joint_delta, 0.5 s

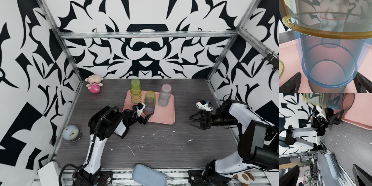R joints -19 94 62 -91 -68 -44, 244 -226 185, 11 94 -32, 11 -33 -94, 89. L joints -30 128 43 74 20 2, 398 10 37, 63 -75 -19, -76 -65 3, 89. Camera -52 64 802, 62 -1 -78, -1 -100 0

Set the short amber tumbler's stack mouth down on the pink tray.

R500500500500500500501 L540252388353552522501
